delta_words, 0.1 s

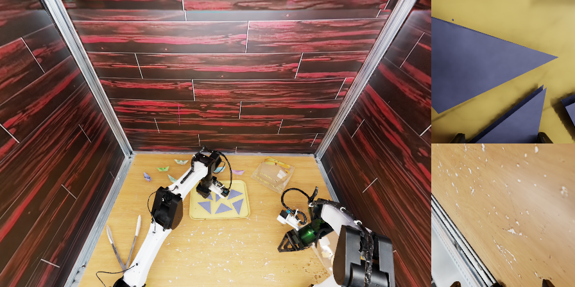R 255 805 226, -68 69 -22, 64 72 27, 57. L -52 871 506, -1 100 0, -44 -1 -90, 48. Camera 888, -1 71 70, 100 1 0

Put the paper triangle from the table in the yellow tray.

R right 0 tipaway 0 close 1 L close 9
